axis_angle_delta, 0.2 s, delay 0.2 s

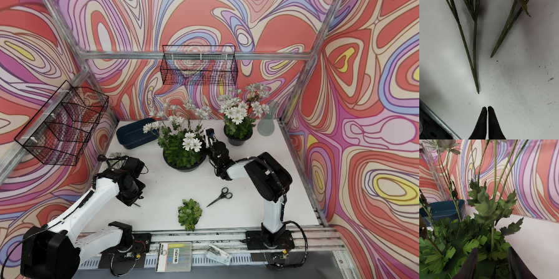R 441 -14 162, 87 49 -9, 48 -87 -12, 31. L 171 285 80, 13 12 -98, 85 -52 4, 5. Camera -145 -34 857, 64 -2 -77, -2 -100 1

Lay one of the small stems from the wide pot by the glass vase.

right gripper: 3.1
left position: 5.8 -3.0 1.3; rotation: -0.21 -0.63 -0.75 20.3; gripper: 0.3
